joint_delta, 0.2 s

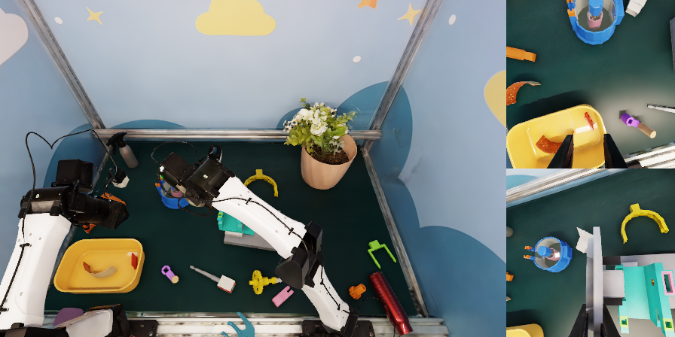R joints 59 125 141 -81 30 65, 329 60 264, 62 4 -78, -17 -97 -18, 12. L joints 6 69 74 -72 9 19, 260 307 231, 41 -11 -91, -27 -96 0, 30. Camera -117 -63 898, 63 0 -77, 0 -100 0

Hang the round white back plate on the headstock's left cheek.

R507540537444511495488 L500500500500500500501
